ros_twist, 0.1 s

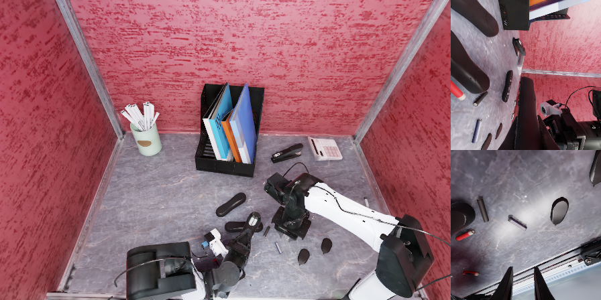R 195 -128 121, -14 -1 -99, -56 -82 9, 23. L 203 -3 118, 87 -48 -10, 11 -2 99, 20. Camera -111 81 910, 65 -1 -76, -1 -100 1

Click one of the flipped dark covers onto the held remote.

right_twist: {linear: {x: -0.061, y: -0.159, z: -0.168}, angular: {x: -0.02, y: -0.14, z: -0.15}}
right_gripper: {position: 0.042}
left_twist: {linear: {x: 0.000, y: 0.000, z: 0.000}, angular: {x: 0.00, y: 0.00, z: 0.00}}
left_gripper: {position: 0.000}
